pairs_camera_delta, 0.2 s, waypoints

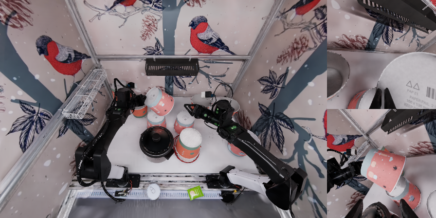R 138 -15 670, -73 -41 54, 58 4 82, 49. L -124 -76 786, 49 -38 79, 82 -10 -56, 3. Camera 849, 0 -66 -75

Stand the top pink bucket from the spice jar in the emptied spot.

R: position x=-14 y=-36 z=-18 rotation rx=-0.7 ry=-13.4 rz=+9.2 grip=+1 | L: position x=+11 y=+0 z=-3 rotation rx=-0.4 ry=+18.4 rz=-13.2 grip=-2
